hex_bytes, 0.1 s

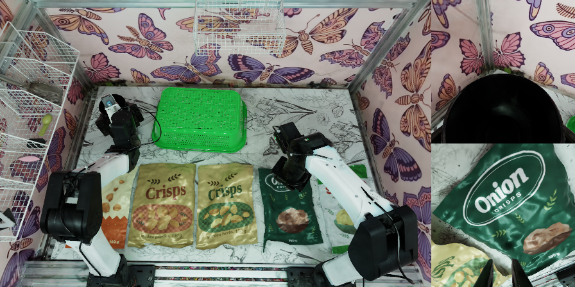R 217 787 253, -1 100 -5, 78 -2 -62, 21. L -351 741 503, -49 25 83, 86 0 51, 88. Camera 897, 0 89 45, 100 0 0

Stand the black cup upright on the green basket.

800800800807806804C7184980A7F87FC7EB80B1EF
